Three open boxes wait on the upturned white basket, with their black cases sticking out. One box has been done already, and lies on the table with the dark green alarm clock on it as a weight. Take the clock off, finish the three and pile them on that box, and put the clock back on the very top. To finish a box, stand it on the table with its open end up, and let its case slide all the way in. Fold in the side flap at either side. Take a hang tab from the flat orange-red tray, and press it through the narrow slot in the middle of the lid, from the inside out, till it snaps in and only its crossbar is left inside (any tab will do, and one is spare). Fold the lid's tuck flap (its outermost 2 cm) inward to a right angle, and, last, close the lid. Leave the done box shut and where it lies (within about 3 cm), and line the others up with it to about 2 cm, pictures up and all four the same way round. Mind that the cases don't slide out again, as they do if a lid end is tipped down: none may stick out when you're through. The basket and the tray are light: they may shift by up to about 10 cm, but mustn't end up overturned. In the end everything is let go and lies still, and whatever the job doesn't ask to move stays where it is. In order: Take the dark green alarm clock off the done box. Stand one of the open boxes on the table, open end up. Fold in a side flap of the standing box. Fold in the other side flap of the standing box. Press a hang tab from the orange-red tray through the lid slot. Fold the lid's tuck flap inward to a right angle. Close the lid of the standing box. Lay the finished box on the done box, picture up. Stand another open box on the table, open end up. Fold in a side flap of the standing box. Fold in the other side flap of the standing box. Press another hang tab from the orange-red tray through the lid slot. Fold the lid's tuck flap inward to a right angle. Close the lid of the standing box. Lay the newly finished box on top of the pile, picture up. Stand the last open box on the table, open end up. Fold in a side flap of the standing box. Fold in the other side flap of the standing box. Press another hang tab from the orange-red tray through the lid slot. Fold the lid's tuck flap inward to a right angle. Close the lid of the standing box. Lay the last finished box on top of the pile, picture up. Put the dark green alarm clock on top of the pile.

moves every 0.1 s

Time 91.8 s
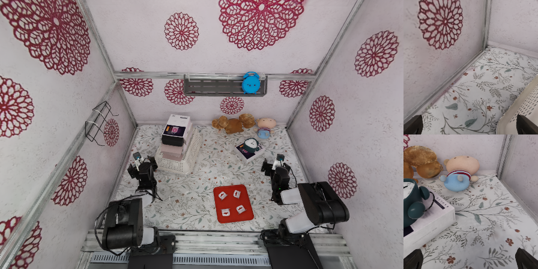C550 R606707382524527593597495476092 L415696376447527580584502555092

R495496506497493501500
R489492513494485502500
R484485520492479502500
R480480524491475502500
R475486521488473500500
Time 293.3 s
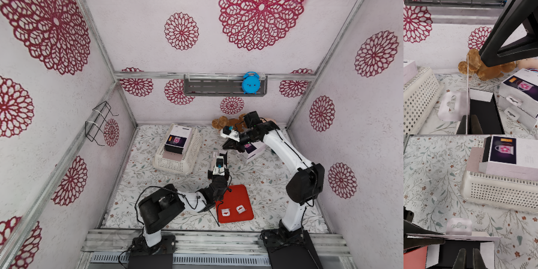C550 R528670380424565503505501600006 L523682370511505599599499489003

R493501493498499487506 L475507502499492502498
R495502495499500489506 L478507501499493501498
R495500496499501491500 L480507501499494501498
R494499497500501492500 L480507502498494501498
R493498498500501493500 L481508502498494502498
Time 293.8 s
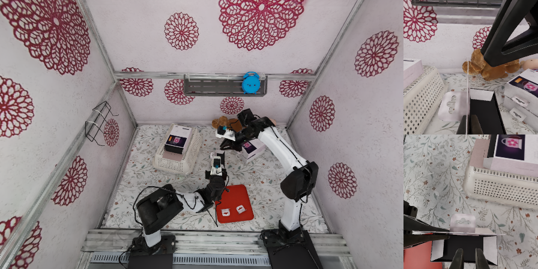C550 R525670379430571501504502600011 L520683370509504600600498491003

R494498498500501493500 L482507502498495502498
R496499498499502494500 L483507502498495502498
R499500499499502496500 L485507501498495502498
R500501498499502496500 L487507501498495502498
R500500499500502497500 L487506501499496502498
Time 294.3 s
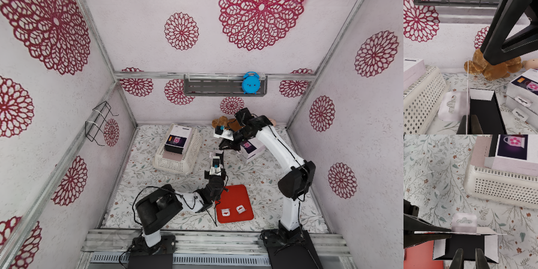C550 R524669378432573500503503600011 L519683370508505600600499492003

R500500499500502497500 L487506501499496501498
R499499500501502498500 L487506501499496501498
L488506501498496501498
R499498500 L488506501498496502498
R500498500 L488506502498496502498
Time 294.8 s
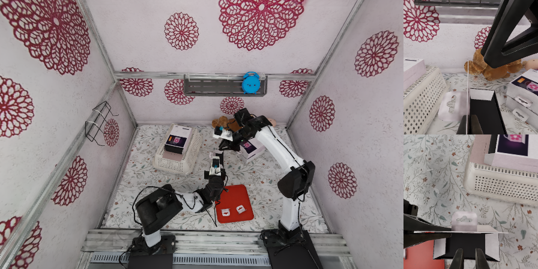C550 R524670378434575501505503600011 L518683370508504600600498492003

R500497500 L488506501498496502498
R500497500 L488506501498496502498
R499497500 L488506501498496502498
R499497500 L488506501498496502498
R499497500 L488506501498496502498
R497497500 L486507501498496502498
R495497501 L483508502498496502498
R493497501 L481508502498496502498
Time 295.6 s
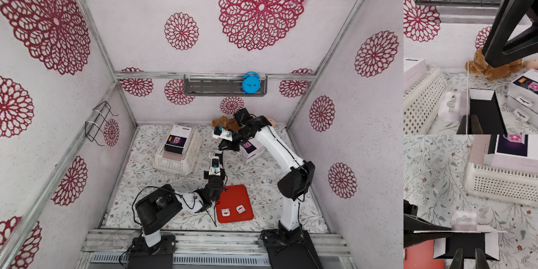C550 R523670378434575502505502600011 L517683370507505600600499493003

R492497502 L480508501498496502498
R492500503 L482508501499497501498
R492503504500502500500 L483508501
R491506505 L485507501
R491508506 L484507501
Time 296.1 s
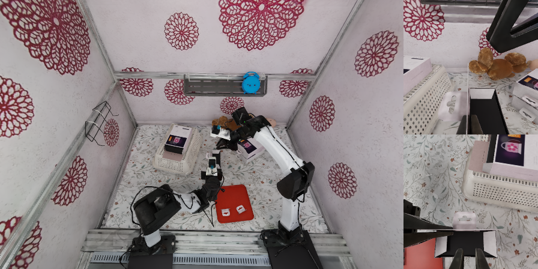C550 R520667378433574504505500600011 L514684370507504600600498493003

R494508505 L485507502498497501498
R496508506 L485507502498497502498
R498508506 L486507501498496502498
R498507505 L486507501498496502498
R498508505 L486506501498496502514
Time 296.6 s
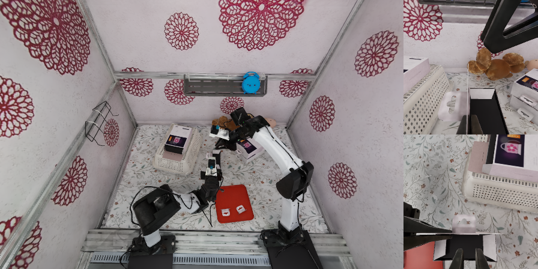C550 R519668378433574504506500600011 L514684370508504600600498492004

R498508505 L485506502498495502514
R499507504 L485505502498495502511
R500504503 L490488504503495497500
L489489500502494497500
L490489496502494497500
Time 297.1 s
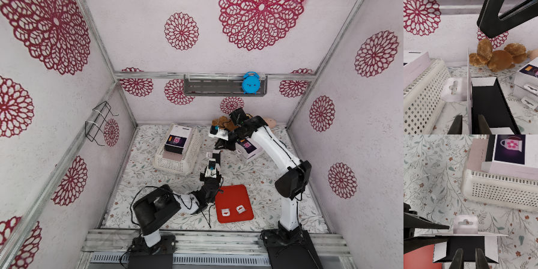C550 R519669379434575503506501600011 L513688369509509599600503491016

L490490493502495498500
L491490494502495497500
L492490493502495497500
L494489493502495497500
L494489491502495497500
